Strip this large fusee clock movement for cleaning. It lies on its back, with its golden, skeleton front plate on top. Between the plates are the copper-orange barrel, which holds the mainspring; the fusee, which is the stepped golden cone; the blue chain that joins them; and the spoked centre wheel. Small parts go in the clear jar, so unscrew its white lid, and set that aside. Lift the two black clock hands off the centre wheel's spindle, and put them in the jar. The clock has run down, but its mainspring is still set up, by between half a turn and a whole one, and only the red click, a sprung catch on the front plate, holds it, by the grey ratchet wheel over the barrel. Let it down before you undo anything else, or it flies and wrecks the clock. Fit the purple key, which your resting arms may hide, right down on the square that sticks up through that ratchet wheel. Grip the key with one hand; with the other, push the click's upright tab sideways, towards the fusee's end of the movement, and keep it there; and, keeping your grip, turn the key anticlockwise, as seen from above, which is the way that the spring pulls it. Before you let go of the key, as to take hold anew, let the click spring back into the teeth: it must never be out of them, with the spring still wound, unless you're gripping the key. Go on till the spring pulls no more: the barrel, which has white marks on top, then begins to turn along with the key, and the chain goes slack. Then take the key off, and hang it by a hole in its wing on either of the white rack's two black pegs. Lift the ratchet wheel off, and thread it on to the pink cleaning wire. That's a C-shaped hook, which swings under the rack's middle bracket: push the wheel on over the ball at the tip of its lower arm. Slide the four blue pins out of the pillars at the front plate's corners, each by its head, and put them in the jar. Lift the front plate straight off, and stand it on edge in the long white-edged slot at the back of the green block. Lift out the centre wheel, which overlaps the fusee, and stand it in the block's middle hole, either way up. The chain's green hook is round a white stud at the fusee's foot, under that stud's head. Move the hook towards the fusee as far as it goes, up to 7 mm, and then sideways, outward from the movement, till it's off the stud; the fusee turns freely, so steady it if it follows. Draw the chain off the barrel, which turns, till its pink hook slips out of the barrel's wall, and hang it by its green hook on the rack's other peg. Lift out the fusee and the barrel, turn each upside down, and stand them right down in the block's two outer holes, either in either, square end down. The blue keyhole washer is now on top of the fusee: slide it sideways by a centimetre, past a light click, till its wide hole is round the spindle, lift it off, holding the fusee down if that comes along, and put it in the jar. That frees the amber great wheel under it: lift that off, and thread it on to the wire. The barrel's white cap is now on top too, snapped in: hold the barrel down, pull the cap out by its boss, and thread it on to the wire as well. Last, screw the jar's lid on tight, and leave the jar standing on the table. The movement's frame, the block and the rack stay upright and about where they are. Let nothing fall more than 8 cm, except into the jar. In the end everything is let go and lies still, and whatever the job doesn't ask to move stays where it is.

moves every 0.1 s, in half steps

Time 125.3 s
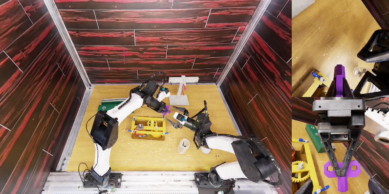C551 R536675361420508560549450572079 L531678365571571500550450429006

R486500511 L498502499
R482502518
R484510514
R484518514498500495500
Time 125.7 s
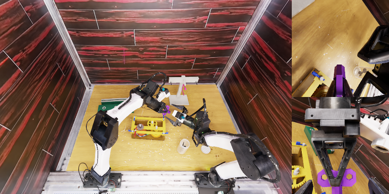C551 R534673363420506559549450571079 L531678365571571500550450430006

R486520515
R483516516
R486518515
R486518513
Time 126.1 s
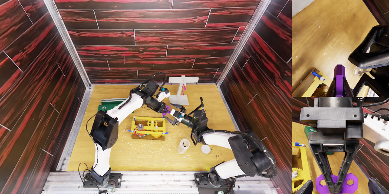C551 R532673365419507559548450572079 L531678365570571500550450430006

R487518516
R489516512
R492514512
R492514507
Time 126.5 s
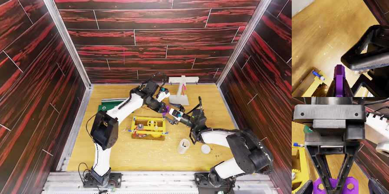C551 R530674366420507559548450572079 L531679365570571500551450430006

R494514508
R495516506
R497516505
R498516504
